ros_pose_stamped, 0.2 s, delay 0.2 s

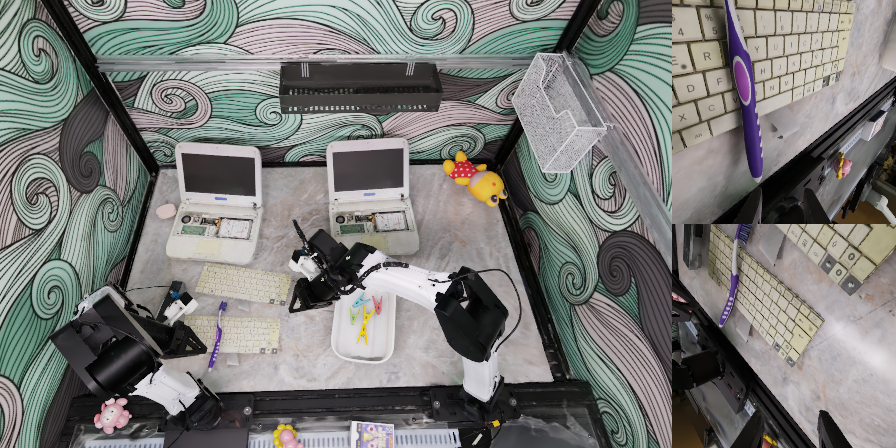R 211 100 108, -22 62 -75, 34 -68 -65, 33. L 127 333 72, -13 -69 -72, -3 -72 69, 25. Camera -111 33 987, 53 -3 -84, -3 -100 1
right_pose: {position: {x: 0.2108, y: 0.0998, z: 0.1082}, orientation: {x: -0.915, y: -0.202, z: 0.042, w: 0.348}}
right_gripper: {position: 0.0330}
left_pose: {position: {x: 0.1274, y: 0.3329, z: 0.0722}, orientation: {x: 0.926, y: -0.037, z: -0.053, w: 0.373}}
left_gripper: {position: 0.0252}

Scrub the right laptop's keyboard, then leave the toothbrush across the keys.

right_gripper: {position: 0.0340}
left_pose: {position: {x: 0.1296, y: 0.3394, z: 0.0808}, orientation: {x: 0.934, y: -0.047, z: -0.051, w: 0.350}}
left_gripper: {position: 0.0261}
